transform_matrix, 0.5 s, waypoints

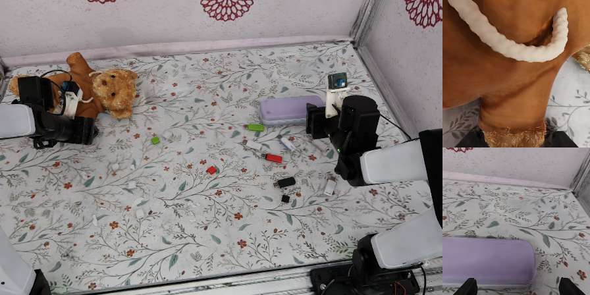R 382 -316 112, 94 -7 -34, -4 -99 11, 67. L 457 298 15, 55 -15 -82, -24 -97 2, 68. Camera -117 -1 691, 57 -7 -82, -12 -99 0
right matrix: 0.342 -0.035 0.939 0.382 0.092 -0.993 -0.071 -0.316 0.935 0.111 -0.336 0.112; gripper: 0.067
left matrix: 0.797 -0.241 0.554 0.457 -0.188 -0.970 -0.151 0.298 0.574 0.016 -0.819 0.015; gripper: 0.068

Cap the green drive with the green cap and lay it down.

right matrix: 0.371 -0.036 0.928 0.378 0.095 -0.993 -0.077 -0.318 0.924 0.116 -0.365 0.103; gripper: 0.060
